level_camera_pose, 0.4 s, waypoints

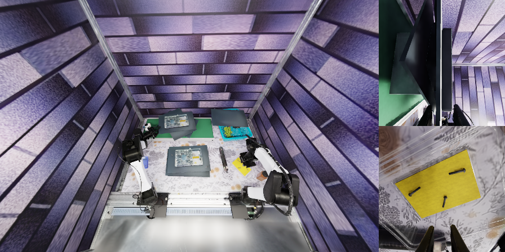R 383 837 309, 0 100 0, 21 0 -98, 21. L -272 786 605, 78 2 63, 2 -100 1, 26. Camera 920, -1 78 63, 100 2 0
R596709327500600500521500402021 L432696401578502563502400501026

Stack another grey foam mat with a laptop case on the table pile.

R596709327500600500520500402022 L432696401577501564501400501000
